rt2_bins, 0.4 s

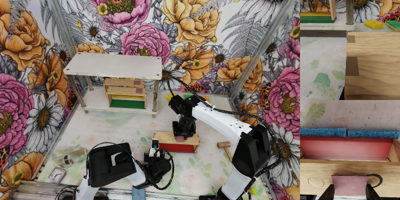R 265 -133 131, -3 0 -100, -2 -100 0, 43. L 264 -3 53, 98 -4 -19, -5 -100 -1, 7. Camera -113 50 790, 69 -3 -72, -1 -100 4

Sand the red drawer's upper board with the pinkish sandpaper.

0 129 153 127 126 127 128 168 128 128 128 128 129 129 255
